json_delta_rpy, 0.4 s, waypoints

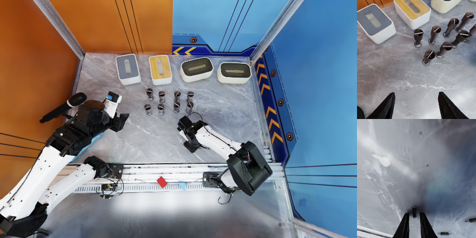R 166 -150 16, -8 -10 -99, 75 -66 0, 16. L 242 206 215, 66 -24 -71, -34 -94 1, 60. Camera 15 -35 849, 34 -2 -94, 9 -99 5

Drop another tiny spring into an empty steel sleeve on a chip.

{"right": {"position": {"x": 2.7, "y": 4.8, "z": -2.7}, "rotation": {"roll": 1.2, "pitch": -0.9, "yaw": -0.1}}, "left": {"position": {"x": -0.4, "y": 0.4, "z": -0.3}, "rotation": {"roll": 0.1, "pitch": 0.4, "yaw": 0.3}, "grip": 0.65}}
